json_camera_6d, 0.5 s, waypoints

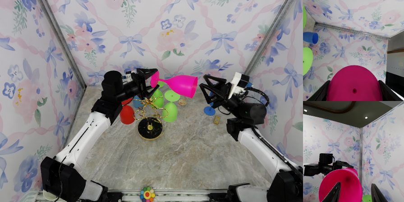R 198 -69 601, -79 -60 -11, 44 -69 57, 50. L 14 -91 674, 85 -42 33, -11 -74 -66, 74. Camera 902, -1 -62 -78
{"right": {"position": [0.198, -0.069, 0.601], "rotation": [0.416, -0.404, -0.815, 0.445, -0.691, 0.570], "gripper": 0.050}, "left": {"position": [0.014, -0.091, 0.674], "rotation": [-0.520, -0.527, 0.672, -0.108, -0.740, -0.664], "gripper": 0.074}}

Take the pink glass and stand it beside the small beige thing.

{"right": {"position": [0.159, -0.090, 0.617], "rotation": [0.406, -0.398, -0.823, 0.469, -0.682, 0.561], "gripper": 0.040}, "left": {"position": [0.014, -0.094, 0.669], "rotation": [-0.516, -0.536, 0.669, -0.120, -0.727, -0.676], "gripper": 0.065}}
